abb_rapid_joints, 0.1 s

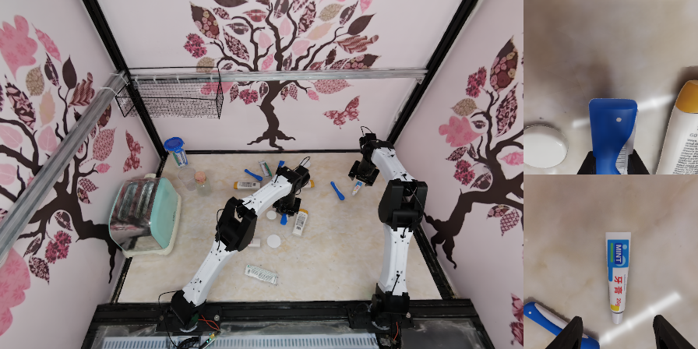R joints -5 135 122 -67 6 30, 500 -363 69, 17 -12 -98, -58 -81 0, 54. L joints -42 145 132 -76 1 -25, 364 -31 32, 2 -2 -100, -30 -95 1, 24. Camera -127 63 881, 64 0 -77, -1 -100 -1
T_ROB_R: MoveAbsJ [-4.9,135.0,121.9,-66.7,5.6,30.1], vmax, fine, tool0;
T_ROB_R: g_MoveTo 53.7;
T_ROB_L: MoveAbsJ [-41.7,144.8,132.4,-75.7,0.7,-25.1], vmax, fine, tool0;
T_ROB_L: g_MoveTo 23.7;

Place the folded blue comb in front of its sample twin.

T_ROB_R: g_MoveTo 53.4;
T_ROB_L: MoveAbsJ [-41.8,146.3,131.2,-75.1,0.6,-26.0], vmax, fine, tool0;
T_ROB_L: g_MoveTo 9.0;
